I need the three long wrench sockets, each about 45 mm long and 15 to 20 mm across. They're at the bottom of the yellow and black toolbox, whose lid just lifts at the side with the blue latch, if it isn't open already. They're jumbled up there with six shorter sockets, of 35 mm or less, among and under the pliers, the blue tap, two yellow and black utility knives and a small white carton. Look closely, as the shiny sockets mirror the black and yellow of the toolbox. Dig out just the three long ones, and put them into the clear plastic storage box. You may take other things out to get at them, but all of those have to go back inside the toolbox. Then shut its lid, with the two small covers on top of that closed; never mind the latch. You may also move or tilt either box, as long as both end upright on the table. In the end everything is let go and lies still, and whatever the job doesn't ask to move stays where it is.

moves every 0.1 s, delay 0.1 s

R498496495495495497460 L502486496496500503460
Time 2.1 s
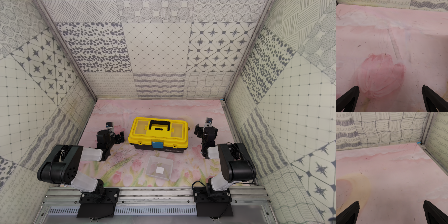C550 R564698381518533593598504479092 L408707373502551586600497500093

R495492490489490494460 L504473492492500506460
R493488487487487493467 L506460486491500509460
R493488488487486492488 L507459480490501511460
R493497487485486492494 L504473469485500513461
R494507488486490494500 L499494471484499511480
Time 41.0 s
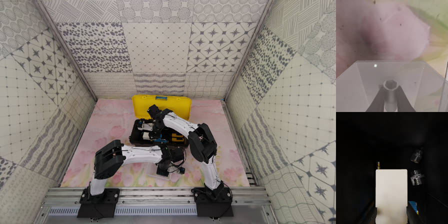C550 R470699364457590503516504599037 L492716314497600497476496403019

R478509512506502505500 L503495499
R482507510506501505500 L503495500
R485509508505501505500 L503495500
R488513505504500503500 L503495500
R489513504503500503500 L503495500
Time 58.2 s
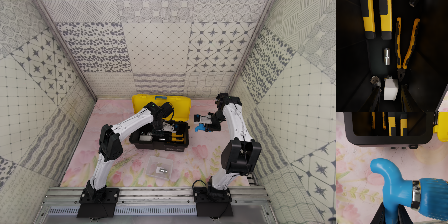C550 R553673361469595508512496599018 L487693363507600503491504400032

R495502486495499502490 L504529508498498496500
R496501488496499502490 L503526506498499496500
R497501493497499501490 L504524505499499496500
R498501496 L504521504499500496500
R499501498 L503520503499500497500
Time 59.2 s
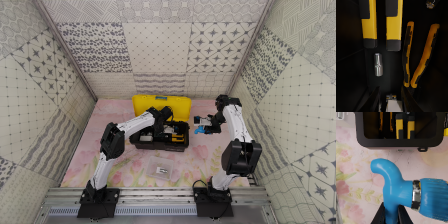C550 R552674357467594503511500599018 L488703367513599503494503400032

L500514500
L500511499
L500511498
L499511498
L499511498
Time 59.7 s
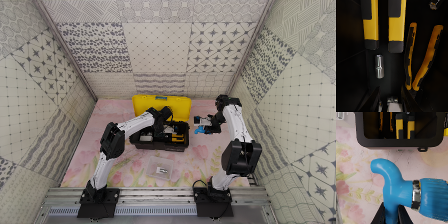C550 R552674357467594503511500599018 L488704367514599503495503400032

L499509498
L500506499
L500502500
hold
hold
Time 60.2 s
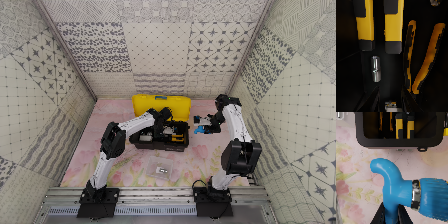C550 R552674357467594503511500599018 L488707367514599501494501400032

hold
L502503504505501502512
L505506509510501504512
L508508513514501506508
L509509516517500507500
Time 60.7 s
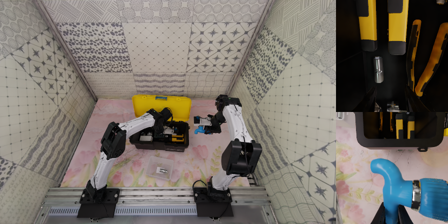C550 R552674357467594503511500599018 L488708368513599504494505400043

L509513512513500505500
L505515509509500504500
L502512508506499502500
L501510506505499502500
L502508505504499501500
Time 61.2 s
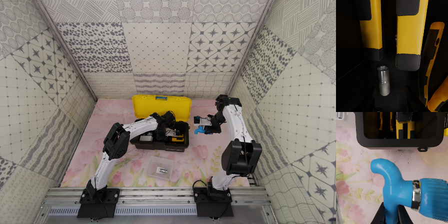C550 R552674357467594503511500599018 L490713370509599514492514401043

L502506504504499501500
L501506501499499501500
L500506498495500502500
L501504494491500502500
L502501491490501501500
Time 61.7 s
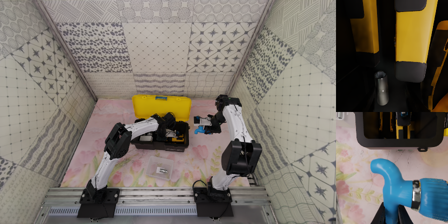C550 R552674357467594503511500599018 L490717371508599511492512401043

L500500490490500501500
L498500491492500501500
L499499493495500501500
L499499494496500501500
L499499496
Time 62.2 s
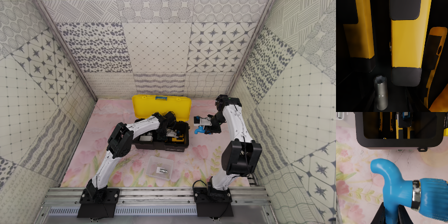C550 R552674357467594504511500599018 L491717369508600505492505400043

L499498497
L500498498
L500498499
L500498500
hold
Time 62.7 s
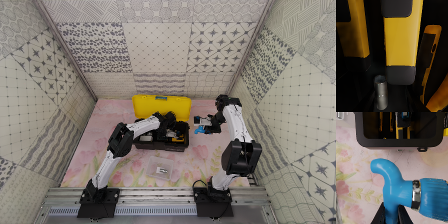C550 R552674357467594504511500599018 L490717368507600502492503400043

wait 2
L501499501501500500494
L501499501501500500494
L501499501501500500488
L501499501501500500488
L501499501501500500488
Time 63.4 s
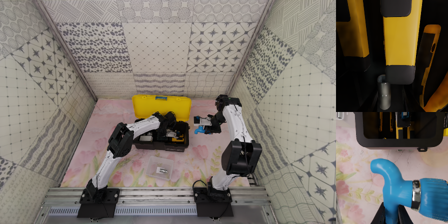C550 R552674357467594504511500599018 L490717368507600502492502400032

L501499501501500500488
L500499501501500500488
L500499502501500500489
L500499502501500500491
L500499501501500500494
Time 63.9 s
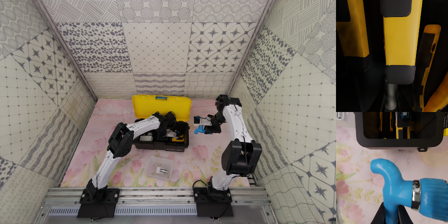C550 R552674357467594504511500599018 L490717368507600502492502400017

L500499501501500500494
L500499501501500500504
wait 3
L499485498
L499470496
L499456493
L499444490501501498500
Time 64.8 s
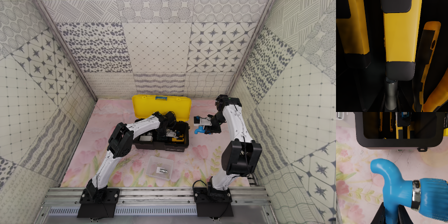C550 R552674357467594504511500599018 L490715368506600502492502400017

L498438486
L498447486
L497450483
L494453479499501499500
L492450475499502499500
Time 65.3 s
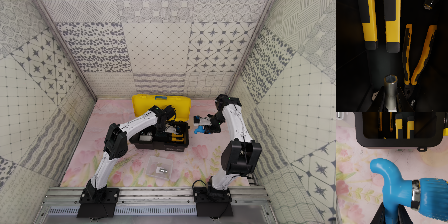C550 R552674357467594504511500599018 L489700366507600503490504401017

L494454479
R493501501 L493455474500502497500
R485502501499501499490 L492457468500502498500
R477504501 L491459461499502498500
R481504501 L492468466
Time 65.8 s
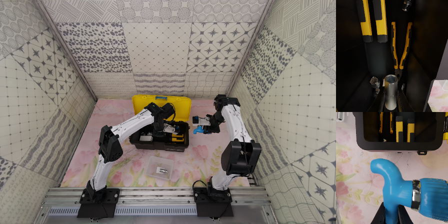C550 R549674358467594503509500600018 L487686358508600504488505401017

R478506500498504498490 L491481462497502500500
R473507501498505497490 L490492458496501501500
R465508501498505496490 L489497451496502501500
R472507501499504497490 L495494461
R474507502499506497490 L497496465499501496500
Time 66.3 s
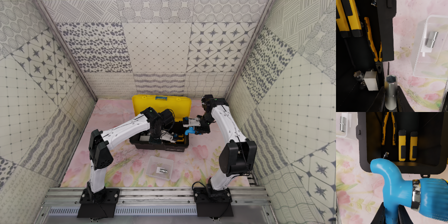C550 R537675357469595501507501600018 L483682343504600499483500401017

R472509502498506497490 L497501466500500496500
R466510502498506496490 L495509459498501497500
R471510502498505497490 L498506466499501496500
R472513505498506497490 L500509469499501495500
R471516508497506496490 L501513470499500495500
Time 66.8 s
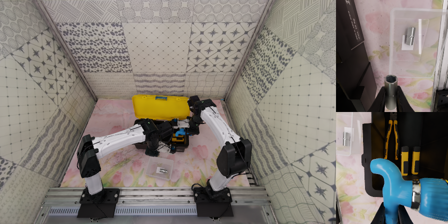C550 R523676356471596501509501600018 L480686328503600498479498402017

R465518509497506496490 L500519464498501496500
R469514509498505496490 L502514470498501496500
R470513511500505497490 L503520478498500495500
R469514512501505496490 L505526485498499494500
R464518512500505495490 L503535484498499495500
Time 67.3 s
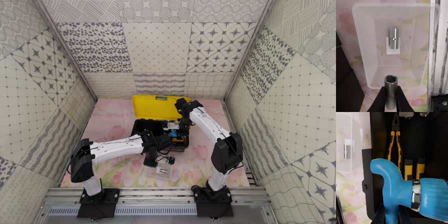C550 R512681356474597498511504599018 L478695319502600496477497403017

R470517511500504496490 L505526486498500495500
R472520511500504496490 L508526491499499494500
R474523512500503496490 L510530496499499494500
R469527514500502496490 L507540496499499495500
R473524512501502497490 L506535496498499497500
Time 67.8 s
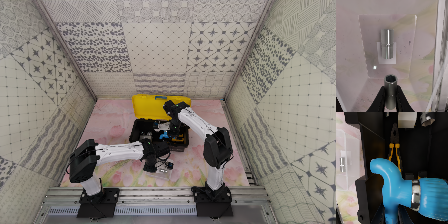C550 R499689357479598496511506599018 L477709316503600496477497403017

R476529512500501497490 L506523496498499497500
R480533515500501497490 L508509498499500496500
R480538517500500497490 L507503497499500496500
R483533514 L503503495
R488528510 L500503494
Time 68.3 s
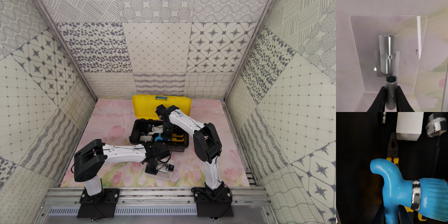C550 R492701359483598493510509599018 L478714316506600497477499403017

R491524509 L499503494497500500500
R494525508501501499490 L499502494
R497529504 L500500496
R498529503499501497490 L500500497
R498526501 L499500498
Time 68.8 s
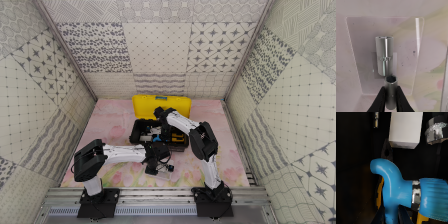C550 R489705361481598495509507599018 L478715315506600496477497403017

R498523502
R498522502
R499523501
R500523500498500497490
R500521500498500497490
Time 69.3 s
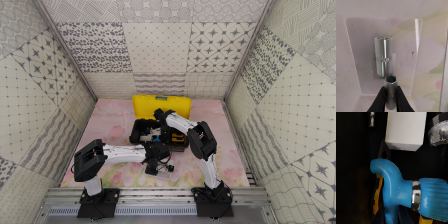C550 R489709362481598495509507599018 L478715315506600495477497403017

R500517500499500497490
R500514500
R501513500
R501513499
R501513499
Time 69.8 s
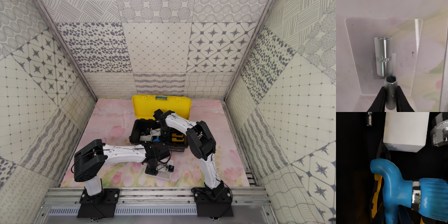C550 R488711362481598495509507599018 L478715315506600495477497403017

R502512499
R501509499
R501504500
hold
hold
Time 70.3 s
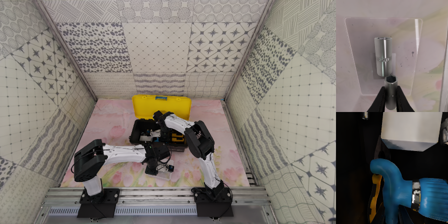C550 R489714361484599494509508599018 L478715315506600495477497403017

hold
R500499501500501500521 L500500500500500500514
R500499501500500500521 L500500500500500500510
R500499501500500500518 L500500500500500500506
hold
hold
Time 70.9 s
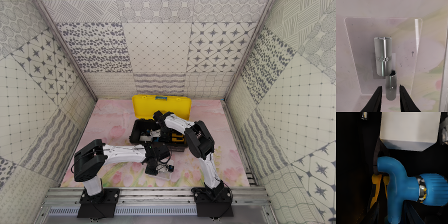C550 R489714362484599494510508599037 L478715315506600495477497403027

hold
R500490501 L500487500
R500481502 L500473500
R501476502 L501458501500498498500
R504476500 L505446502501496495500
R507478498 L503444502501494494500
